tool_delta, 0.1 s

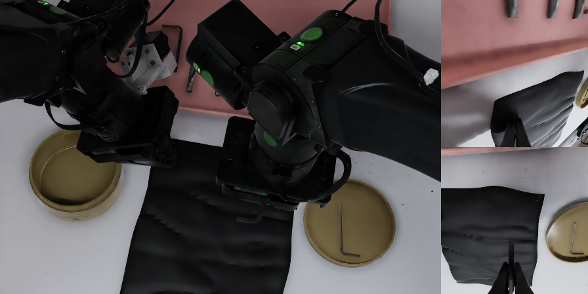R 62 633 258, -6 100 3, 98 6 -19, 4. L -41 683 319, 51 86 -10, 84 -52 -15, 0. Camera 701, 2 90 44, 100 -3 0

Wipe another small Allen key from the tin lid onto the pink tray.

R592530499495511492496 L498495501503499499500
